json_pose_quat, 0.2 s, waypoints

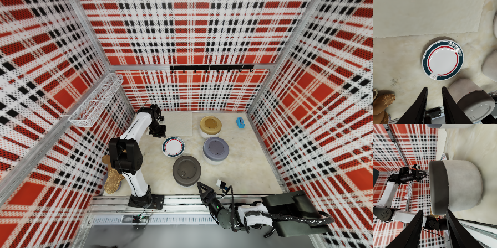R 84 6 117, 74 66 -13, -10 -8 -99, 42. L 361 267 148, 6 -20 -98, -1 -98 20, 29. Camera -49 62 796, 64 6 -77, 8 -100 -1
{"right": {"position": [0.084, 0.006, 0.117], "rotation": [0.603, -0.684, 0.310, -0.269], "gripper": 0.042}, "left": {"position": [0.361, 0.267, 0.148], "rotation": [0.098, 0.995, -0.003, 0.030], "gripper": 0.029}}

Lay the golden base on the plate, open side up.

{"right": {"position": [0.082, 0.004, 0.125], "rotation": [0.608, -0.683, 0.307, -0.262]}, "left": {"position": [0.363, 0.263, 0.148], "rotation": [0.107, 0.994, -0.011, 0.028], "gripper": 0.030}}
